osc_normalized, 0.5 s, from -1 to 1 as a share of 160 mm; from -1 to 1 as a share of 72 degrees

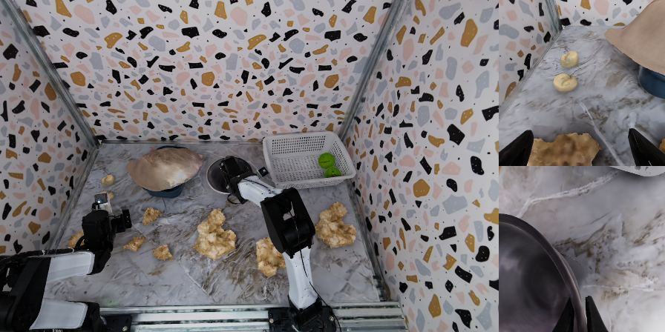R 461 -141 55, 53 -13 -84, -73 -57 -37, 9. L 350 330 87, 86 27 -43, 25 -96 -11, 90. Camera -130 -106 930, 63 -6 -78, -5 -100 4

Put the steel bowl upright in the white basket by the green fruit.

[0.089, -0.360, 0.619, -0.005, 0.001, 0.130, 0.97, 0.000, 0.000, 0.000, 0.000, 0.000, 0.000, -1.00]
